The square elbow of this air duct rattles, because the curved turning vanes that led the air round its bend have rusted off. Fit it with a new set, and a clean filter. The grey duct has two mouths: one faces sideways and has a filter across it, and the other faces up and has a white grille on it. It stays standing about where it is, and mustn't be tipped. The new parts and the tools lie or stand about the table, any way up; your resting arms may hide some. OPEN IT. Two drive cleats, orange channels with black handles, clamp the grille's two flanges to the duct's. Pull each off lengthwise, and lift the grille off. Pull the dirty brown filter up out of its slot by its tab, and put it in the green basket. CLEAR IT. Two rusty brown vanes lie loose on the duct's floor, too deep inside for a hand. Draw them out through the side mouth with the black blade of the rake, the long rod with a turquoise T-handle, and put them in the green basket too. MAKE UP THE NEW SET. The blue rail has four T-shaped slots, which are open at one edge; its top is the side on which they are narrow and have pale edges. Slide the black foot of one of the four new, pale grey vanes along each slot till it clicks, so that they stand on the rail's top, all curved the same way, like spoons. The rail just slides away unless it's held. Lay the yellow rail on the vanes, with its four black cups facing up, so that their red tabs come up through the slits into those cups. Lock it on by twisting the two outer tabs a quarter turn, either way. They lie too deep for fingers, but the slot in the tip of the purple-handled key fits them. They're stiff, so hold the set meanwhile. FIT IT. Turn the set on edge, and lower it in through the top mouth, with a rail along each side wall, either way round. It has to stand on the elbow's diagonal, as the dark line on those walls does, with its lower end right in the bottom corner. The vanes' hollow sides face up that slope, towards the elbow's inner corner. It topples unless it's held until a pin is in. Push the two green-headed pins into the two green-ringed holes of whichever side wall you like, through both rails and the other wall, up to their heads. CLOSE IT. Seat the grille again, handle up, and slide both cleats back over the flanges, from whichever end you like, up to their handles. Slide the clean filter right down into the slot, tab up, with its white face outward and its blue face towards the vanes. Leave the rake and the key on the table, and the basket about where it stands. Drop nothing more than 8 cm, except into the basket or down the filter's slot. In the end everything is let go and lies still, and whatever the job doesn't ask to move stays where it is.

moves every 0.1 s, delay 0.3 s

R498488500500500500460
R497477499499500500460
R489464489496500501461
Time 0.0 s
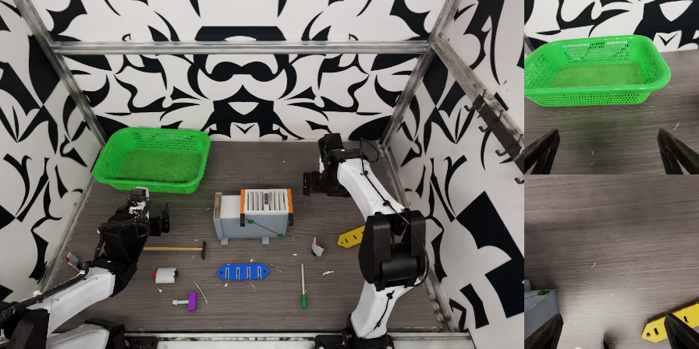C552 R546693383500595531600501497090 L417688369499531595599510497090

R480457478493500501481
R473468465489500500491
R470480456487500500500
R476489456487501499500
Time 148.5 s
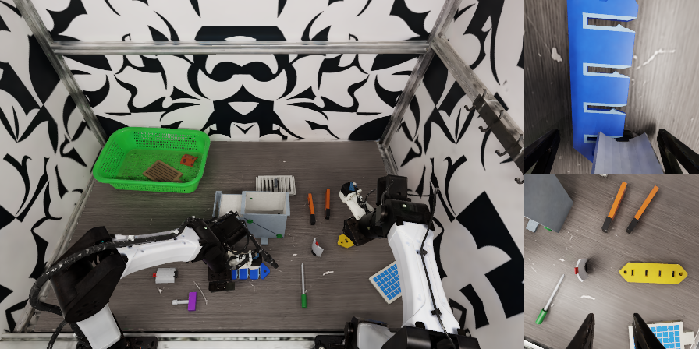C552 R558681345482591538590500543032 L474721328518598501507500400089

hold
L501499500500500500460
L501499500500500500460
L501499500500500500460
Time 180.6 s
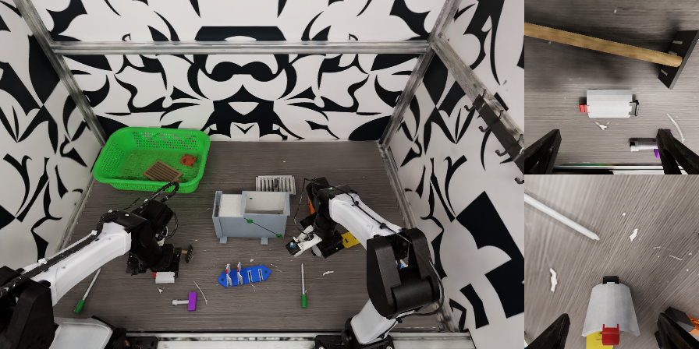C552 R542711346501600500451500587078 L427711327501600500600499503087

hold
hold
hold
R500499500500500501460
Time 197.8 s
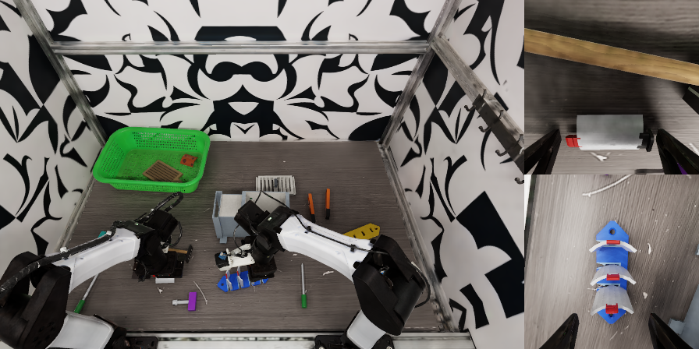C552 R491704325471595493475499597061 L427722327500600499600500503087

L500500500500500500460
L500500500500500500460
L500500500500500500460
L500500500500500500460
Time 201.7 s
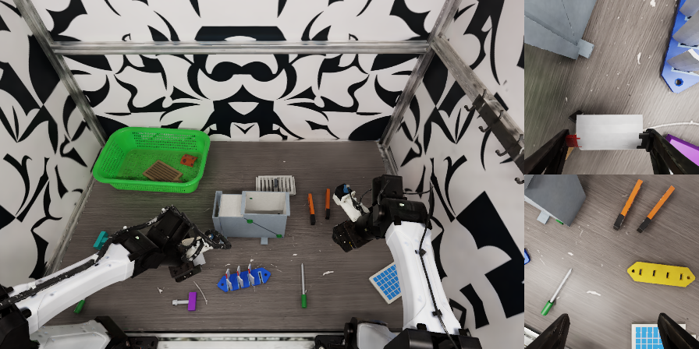C552 R555681343479592534587502550078 L452705334527591532537521409071

R463495508506472508500 L529476506519526494490
R463493507507472508500 L529475505520526494490
R462493505507471509500 L529475505520526494490
R462493502507471509500 L529475503520526494490
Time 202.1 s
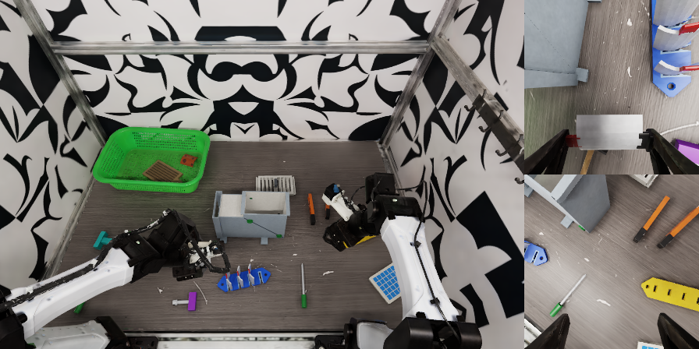C552 R547682344466589530577508564078 L457703335535586536515532407071

R462494500507472510500 L529474502520526494490
R462494498507472511500 L529473501521526494490
R461493496507472511500 L529472501522525494490
R461493496507472512500 L528471500522525494490
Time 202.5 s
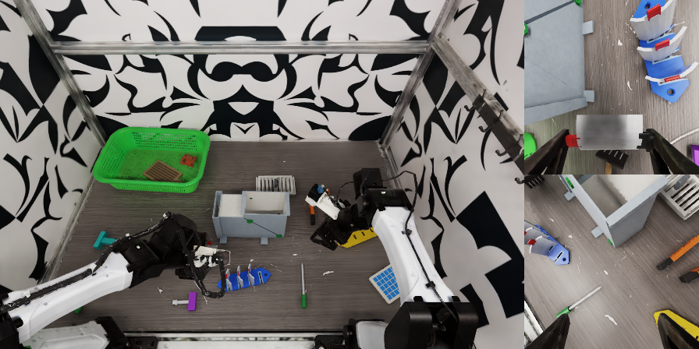C552 R535681344450584520554512583078 L463700335545581539491547412071

R461492494507473513500 L528471499522525494490
R462493492507473513500 L528470499522525494490
R463492490507474514500 L528470497523525494490
R463492489507474515500 L527470496523525493490
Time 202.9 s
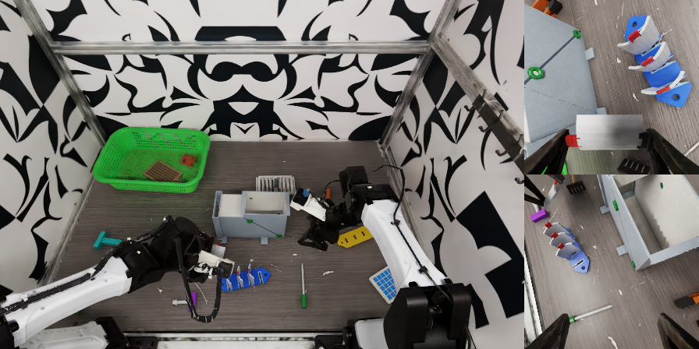C552 R524681343438578509530513595078 L469697334553575540473560425071

R463491488506474516500 L527469494523524493490
R463492487506474516500 L526468494523524493490
R463491485505475517500 L527468492523524493490
R465491484505476517500 L526470492522523493490
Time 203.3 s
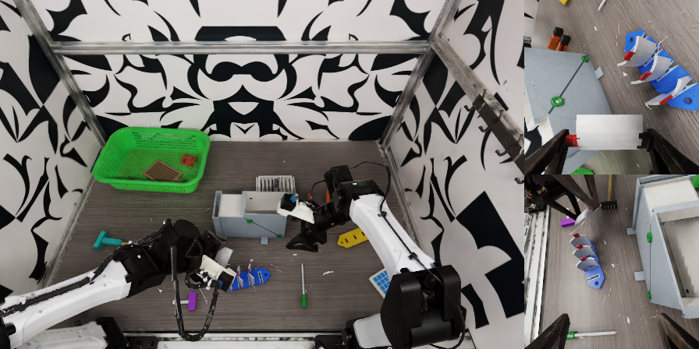C552 R514680340428569496504511599078 L474694332561569540458571443071

R475492487504483514500 L521473493517518493490
R478493489503485513500 L518476494514515493490
R481494489502487511500 L516478494511513493490
R480495489502487511500 L515480493509512493490
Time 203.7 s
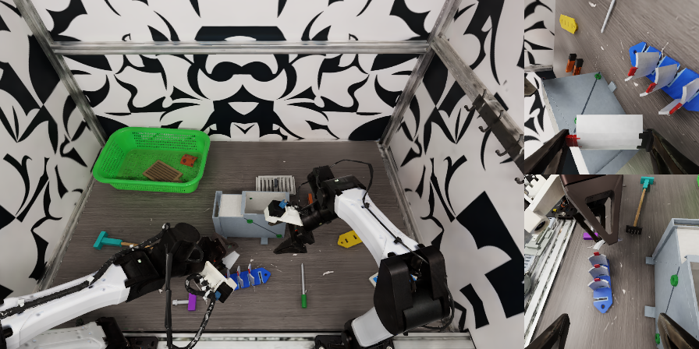C552 R505679336422561482483507598078 L478691330567563538449577462071

R482496490501489509500 L515481494508510493490
R488495493501492507500 L513482495506508493490
R489496495501493506500 L511482497505506492490
R490497495500494506500 L509483498504505493490
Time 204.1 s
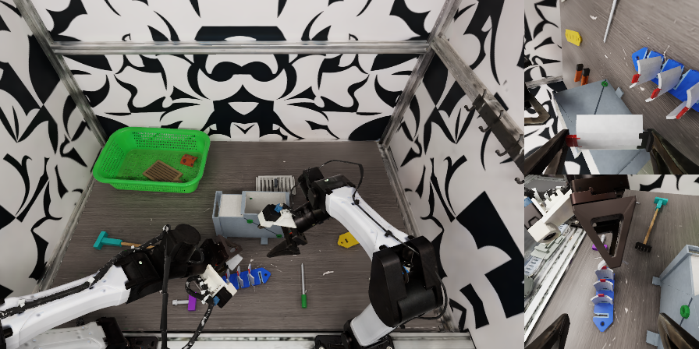C552 R499678333420553473470502595078 L481689328571561536446580473071

R489498493499494505500 L509483499504505493490
R488498493499494505500 L509483499504505493490
R488498494500494505500 L509483499504504493490
R490498496500495505500 L507484500503503493490
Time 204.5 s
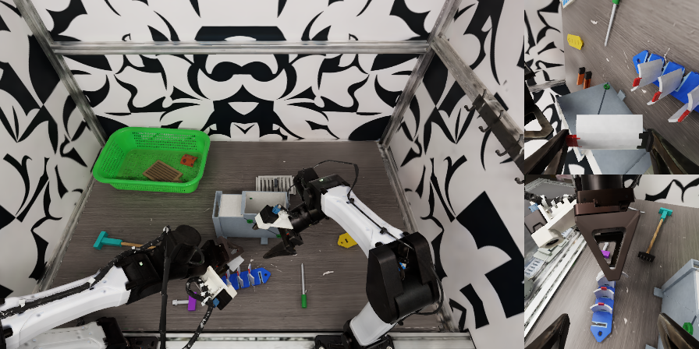C552 R496678332419550470465500594078 L481689328572560535445580475071

R493498498500496504500 L505487500503502495490
R495498500500497503500 L503492500502501497490
R496498500500498503500 L501497500
R497498499
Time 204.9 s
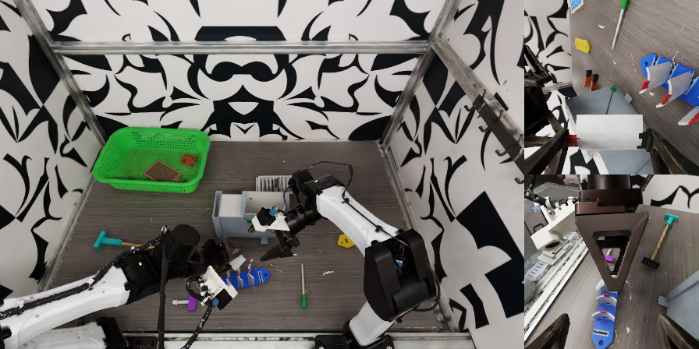C552 R494678331419548467462499592078 L483686327576555534449583479071

R497498498
R497499498
R498500498
hold
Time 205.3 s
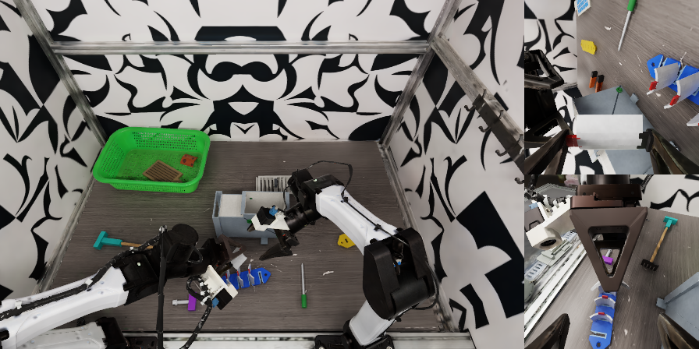C552 R494678331418547467461498592078 L484685327577554534450584480071

hold
hold
R494503497500500499500
R488506494501499498500
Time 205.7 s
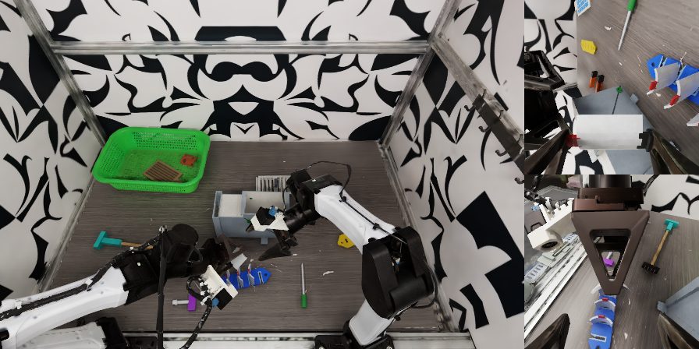C552 R493677331418546465460498592078 L484685327577554534450584480071

R488506495
R489509496
R492510498501502498500
R491510497502502498500
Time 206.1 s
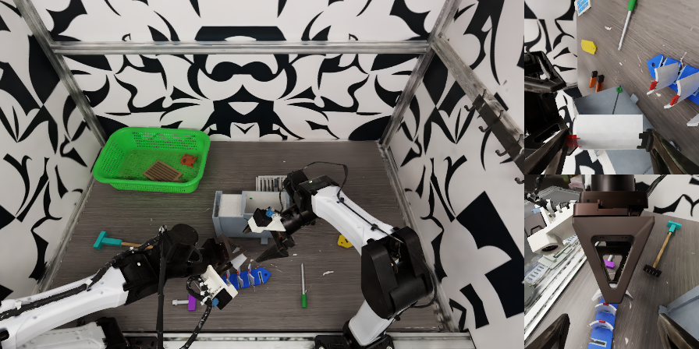C552 R490678329419546463457498590078 L484685327577554534450584480071

R493508498503502498500
R494506500503502498500
R495505500504503498500
R495505500504503498500
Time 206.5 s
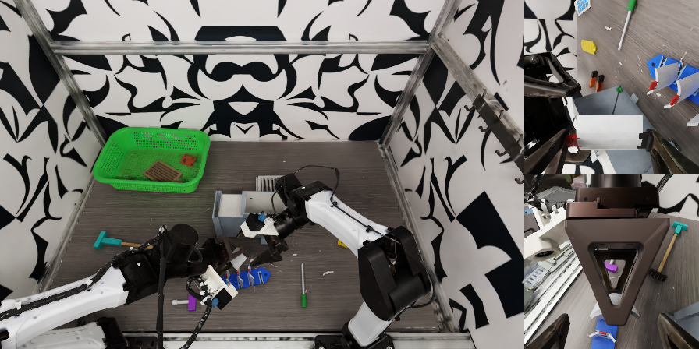C552 R487680327419545462457499590078 L484685327577554534450584480071

R495506499504503498500
R496505501504503498500
R498504502504503499500
R500502503504503499500
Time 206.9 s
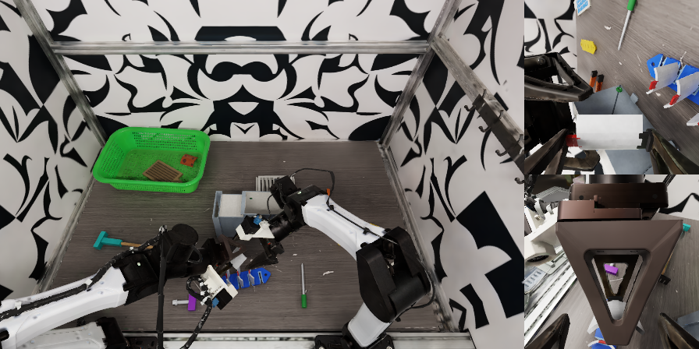C552 R484681326420545462457500590078 L483685327577554535450584480071

R502501503504502498500
R502500502504502498500
R502500502504502498500
R502500502504502498500
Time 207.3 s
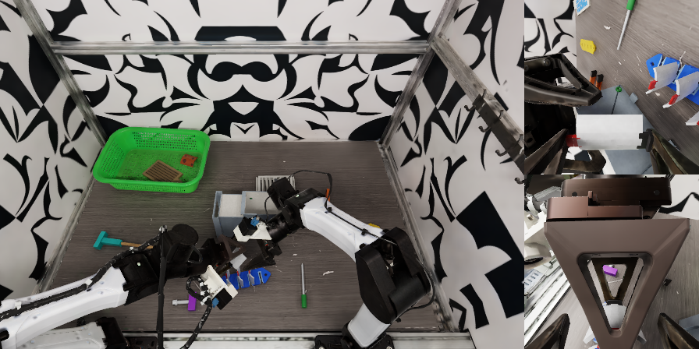C552 R483682326419545462457500591078 L483685327577554535450584480071

R502500501503502499500
R502502501
R501503500
R500502501
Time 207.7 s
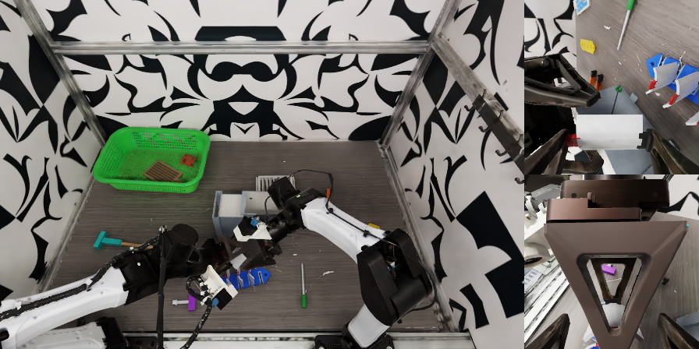C552 R484682326419547464458497591078 L483685327577554535450584480071

hold
hold
hold
hold
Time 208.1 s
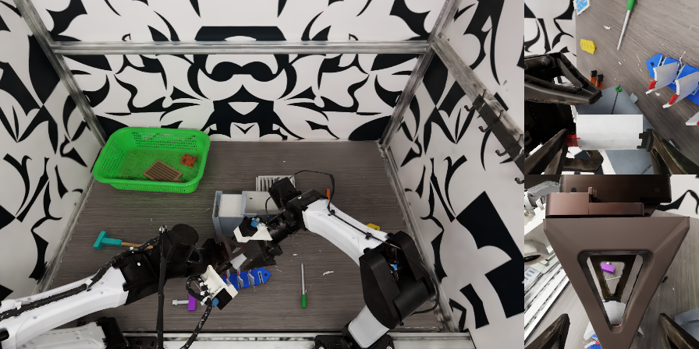C552 R484682326419548465459497591078 L483685327577554535450584480071

R500500500500500500460
R500500500500499500460
R500500500500500500460
R500500500500500500460
R500500500500500500460
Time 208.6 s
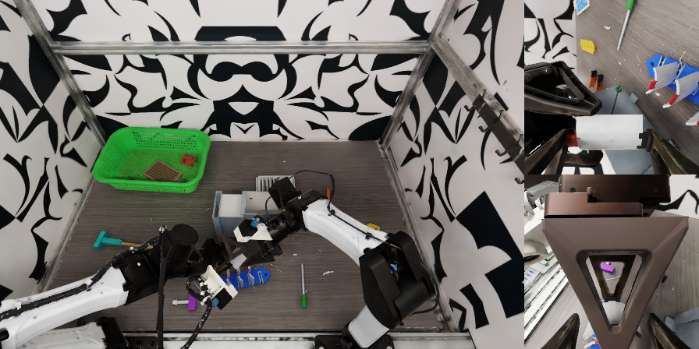C552 R484682326419548465459497591045 L483685327576554535450584480071

R500500500500500500460
hold
hold
hold
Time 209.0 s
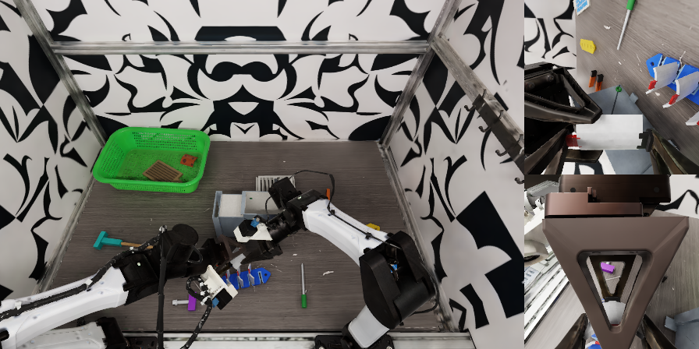C552 R484682326419548465459497591044 L483685327576554535450584480071

hold
L500500500500500500518
L500500500500500500518
L500500500500500500517
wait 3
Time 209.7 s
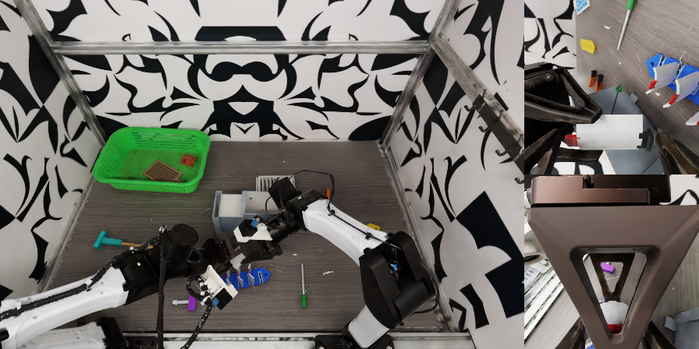C552 R484682326419548465459497591044 L483685327576554535450584480087

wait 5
L496497499
L492494498
L488493497
L487494495
L486496495
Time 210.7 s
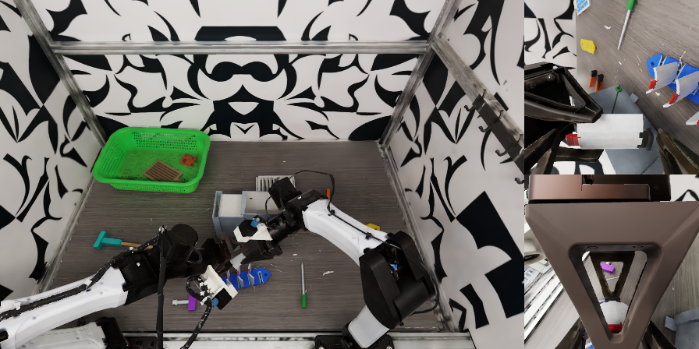C552 R484682326419548465459497591044 L483684327577554535450584480088

L485498495
L485498494
L485497494
L486498497497500503500
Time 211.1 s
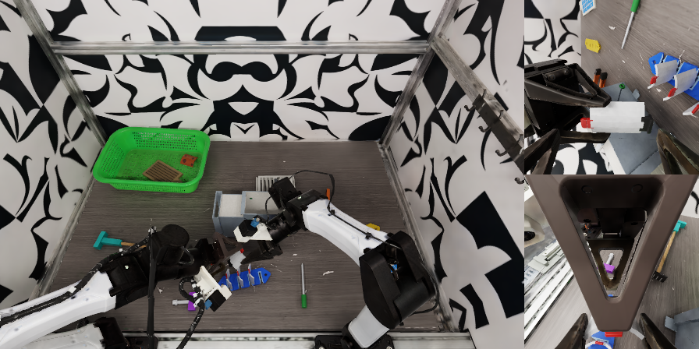C552 R484682326419548465459497591044 L480680325577552536452585480088

L486498501496498503500
L483498510492493502500
L480494517490488501500
L477491521487484499500
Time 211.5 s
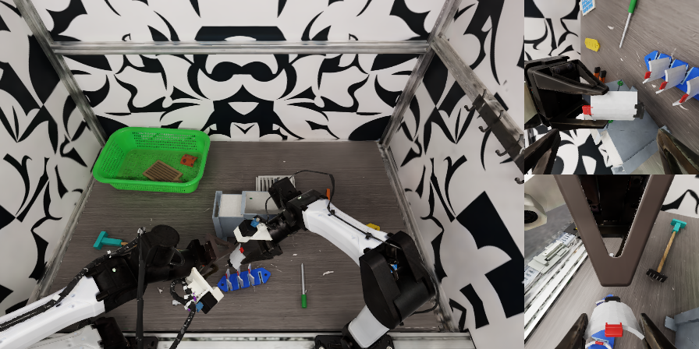C552 R484682326419548465459497591044 L475679324576554536450584478088

L476493521485482498500
L474496519484481497500
L474499518483481497500
L474500516483480497500
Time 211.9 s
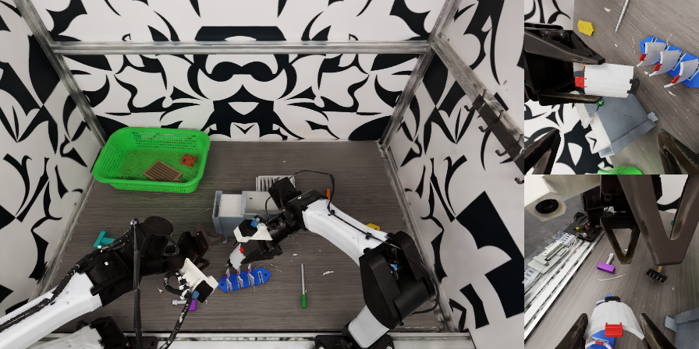C552 R484682326419548465459497591044 L469678329571558541453582465088

L475499515483480496500
R495489497501497500490 L475500514483480496500
R491477494503495500490 L473501514482479496500
R486469484505492497490 L475501513483480495500
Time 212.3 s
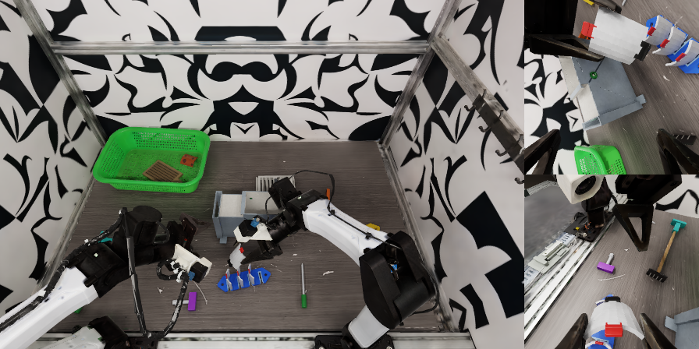C552 R484682326419548465459497591044 L460677335563562547465576446088

R484468476506490493490 L476501511484481495500
R489477475505491492490 L483501507487486496500
R499494474504493486490 L482501506487485496500
R508510474504495481490 L479500507487484495500
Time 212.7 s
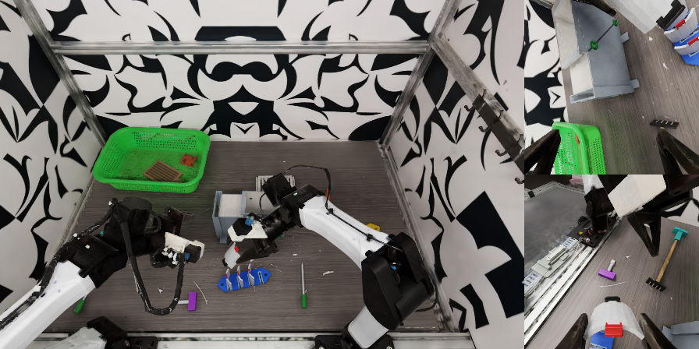C552 R480676324421549462454495589044 L452677340555567550482568429088

R517524476505497477490 L474500508486480494500
R524530480506499475490 L473500508485479494500
R533533491506504475490 L476501506485480493500
R539536498505508475490 L477501505485480493500
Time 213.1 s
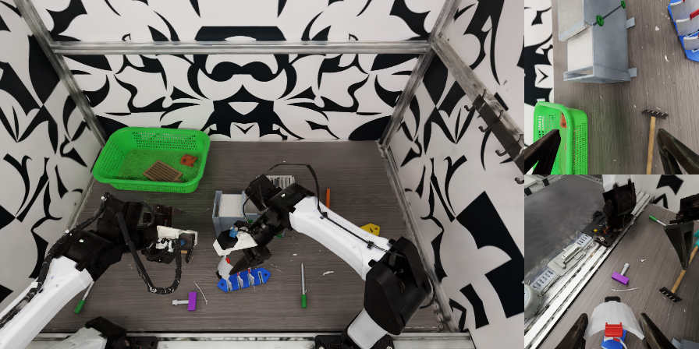C552 R478674315432559457445497584044 L445678343548571552497560420088

R532528502504508480490 L483501503488485495500
R533526507504511483490 L483501502489485495500
R535525511505514485490 L481501503489484494500
R530521510504513488490 L483501503490486495500
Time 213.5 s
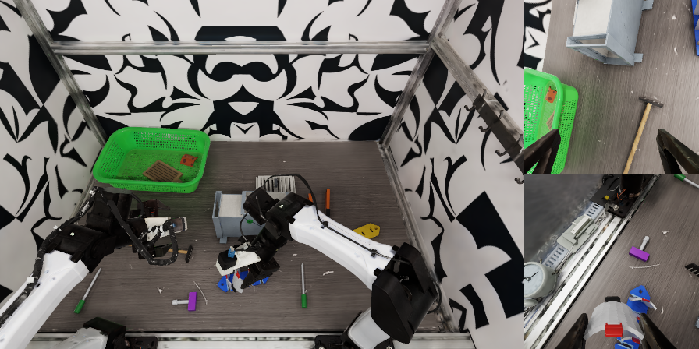C552 R487685310448576462447506585044 L436678345540575552520548415088

R527523516506516491490 L483501503490486495500
R523527520507517493490 L483500502489485495500
R520525519507516495490 L484500502491486495500
R512529518508513497490 L483500501490485495500
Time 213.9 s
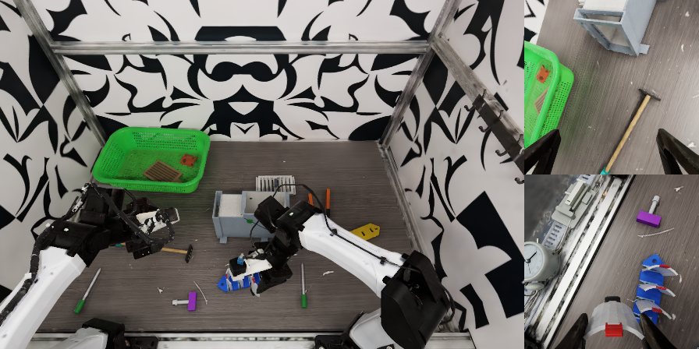C552 R496691311454583470458510590044 L431679346536578551534540415088

R504533517509511500490 L482501500490484495500
R502530515508509501490 L484501501491486495500
R498526513508507502490 L481502500490484495500
R493520513509505504490 L479502499489482494500
